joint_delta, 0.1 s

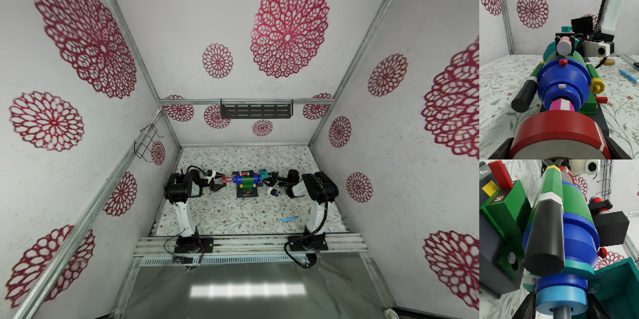R joints 8 116 37 69 -65 -87, 356 -99 105, 28 96 -6, 20 1 98, 39. L joints 4 120 40 67 86 12, 345 160 104, 12 -99 0, -99 -12 -2, 70. Camera -137 65 878, 65 -1 -76, -2 -100 0

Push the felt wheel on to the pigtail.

R500500500500500500461 L498488505447493162499
